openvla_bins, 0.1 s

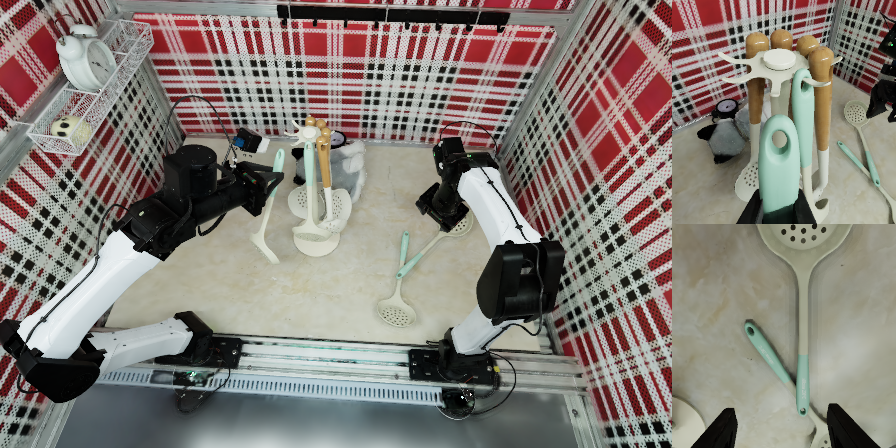R 250 -12 882, -1 40 92, 68 68 -29, 54. L -121 -98 689, 63 -40 67, 74 56 -37, 19. Camera 885, 1 -56 -83

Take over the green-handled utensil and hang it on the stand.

129 128 130 129 130 126 146 128 128 129 128 128 128 0
